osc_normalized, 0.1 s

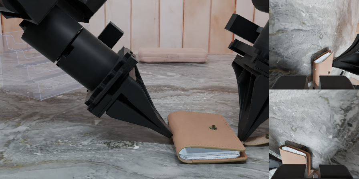R 205 -185 16, -3 45 -89, 1 -89 -46, 0. L 200 -86 19, 2 -77 -64, 3 -63 77, 0. Camera -190 -52 187, 96 0 -29, 0 -100 0

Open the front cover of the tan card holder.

[0.000, 0.000, 0.000, -0.002, -0.002, 0.006, 0.59, 0.000, 0.000, 0.000, 0.000, 0.000, 0.000, 1.00]
